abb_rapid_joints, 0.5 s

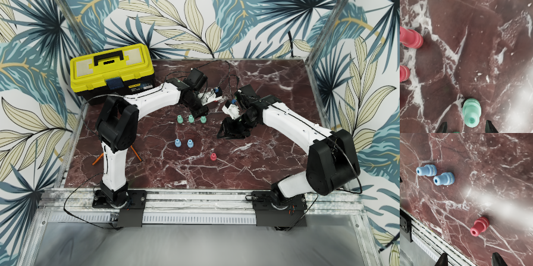R joints 27 81 56 -50 -31 20, 218 -96 122, -4 56 -83, 18 -81 -56, 38. L joints -39 116 90 -38 8 27, 364 -18 78, 21 -37 -91, -92 -39 -6, 31. Camera -159 -24 879, 46 2 -89, 1 -100 -2
T_ROB_R: MoveAbsJ [27.3,81.1,56.2,-49.7,-30.7,20.2], vmax, fine, tool0;
T_ROB_R: g_MoveTo 38.4;
T_ROB_L: MoveAbsJ [-38.5,116.2,89.6,-38.1,8.0,27.1], vmax, fine, tool0;
T_ROB_L: g_MoveTo 31.4;

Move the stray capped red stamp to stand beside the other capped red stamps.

T_ROB_R: MoveAbsJ [34.4,76.5,52.7,-44.4,-21.0,14.3], vmax, fine, tool0;
T_ROB_R: g_MoveTo 38.0;
T_ROB_L: MoveAbsJ [-35.7,103.1,80.2,-41.4,6.0,19.0], vmax, fine, tool0;
T_ROB_L: g_MoveTo 31.7;
